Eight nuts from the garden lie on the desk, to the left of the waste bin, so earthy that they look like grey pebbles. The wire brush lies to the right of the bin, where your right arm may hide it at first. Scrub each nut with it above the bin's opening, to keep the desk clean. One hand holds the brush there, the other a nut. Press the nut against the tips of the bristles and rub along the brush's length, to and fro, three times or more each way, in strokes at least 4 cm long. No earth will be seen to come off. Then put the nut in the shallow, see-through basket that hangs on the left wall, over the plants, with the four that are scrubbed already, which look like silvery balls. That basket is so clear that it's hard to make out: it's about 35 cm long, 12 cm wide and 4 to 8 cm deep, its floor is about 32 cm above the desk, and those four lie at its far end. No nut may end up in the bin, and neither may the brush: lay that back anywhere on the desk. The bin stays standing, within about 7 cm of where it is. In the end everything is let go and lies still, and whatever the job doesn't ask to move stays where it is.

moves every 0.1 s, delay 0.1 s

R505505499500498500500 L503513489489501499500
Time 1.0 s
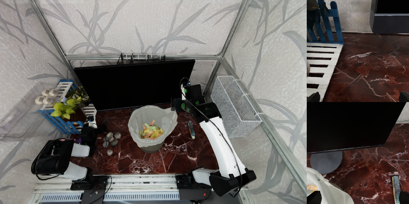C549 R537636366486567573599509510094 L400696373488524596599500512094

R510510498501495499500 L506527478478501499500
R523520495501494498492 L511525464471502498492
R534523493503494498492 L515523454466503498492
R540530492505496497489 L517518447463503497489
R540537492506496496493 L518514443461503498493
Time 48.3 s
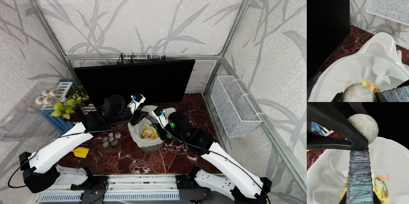C549 R500641335435549558567501574023 L491634347573544552559498419039

R499495502 L530511470493499499490
R498494502 L521509481493497500490
R498494502 L515508490493496501490
R498493502 L496510505495496502490
R498494502 L480513516497497504490
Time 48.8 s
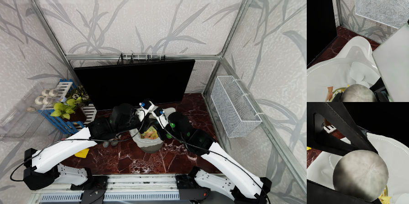C549 R500642335435549559568501574023 L501633338575542550557495418039

R498495501 L470515521498498505490
R499496500 L465516524499498507490
R501498499 L468517519499499507490
R502499499 L472518515498500507490
R502500498 L478517509497501507490
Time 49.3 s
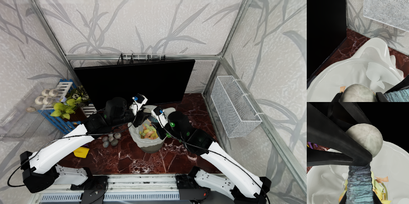C549 R500641336435547559568501574023 L493632347575541552559496419039

R502500498 L481514507497501507490
R501500498 L498515493496500506490
R502500499 L512516480496500505490
R501500498 L520515474495499504490
L525514471493499503490
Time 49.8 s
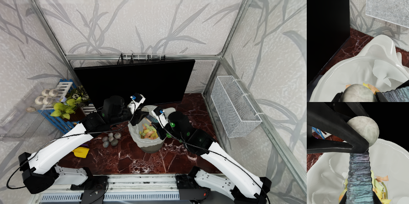C549 R500641335435548559568501574023 L493633346575541552557499418039

L522514477491497502490
R499498502 L520514481491497502490
R498498502 L514512487492497502490
R498497502 L508510491492497503490
R498497502 L492513504495498504490
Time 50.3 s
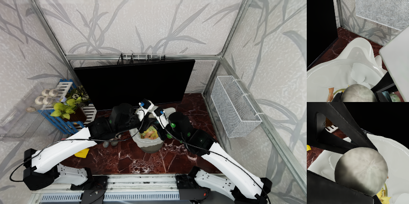C549 R501641335435549559568501574023 L501633339576541551558495418039

R498497502 L478516515497498506490
R499498501 L470518520498499507490
R499499501 L465518523499499507490
R501499499 L468518518499500507490
L472518514498500507490
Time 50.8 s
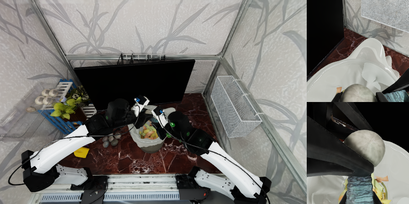C549 R500641336435547559568500574023 L495633345575541552559495419039

R501500498 L478516509497501507490
R502501499 L482513507496501507490
R502501499 L497515493496500506490
R502501499 L512516480496499506490
L520515474495499504490
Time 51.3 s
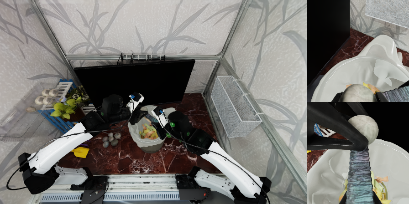C549 R500641336435547559568500574023 L490633349575541552558498419039

L525514471493499503490
L521514477491497502490
R498499501 L520514481490497502490
R498499502 L514512486491497502490
R498498502 L509511490492498503490
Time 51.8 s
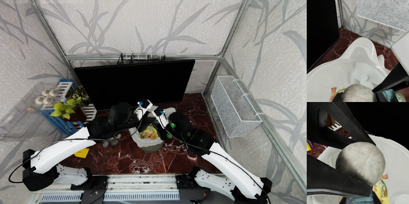C549 R501641335435548559568500574023 L500633340576541551557496418039

R498498502 L492514503495498505490
R498499501 L479518514497498506490
L470519520498499507490
L465519523499499508490
L467519520498499508490
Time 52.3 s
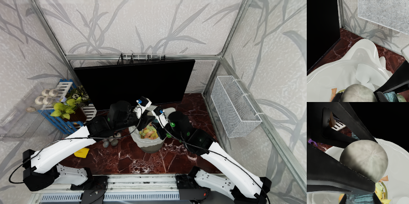C549 R500640336435547559568500574023 L497632343576540551558495419039

R501501498 L472519515497500508490
R501502498 L478517509496501507490
R502502498 L482515505496501506490
R502502498 L498515491496501506490
R502502498 L512516479496500506490
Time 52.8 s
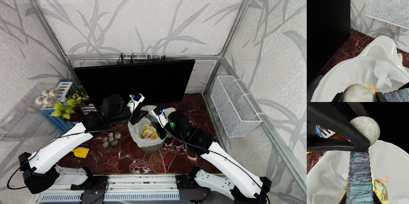C549 R500640336435547559567500574023 L490633350575541552558497419039

R502502499 L519515473495499505490
L524515470493499503490
L521514476492498502490
R498500501 L520514481491497501490
R498498502 L515512487492497502490
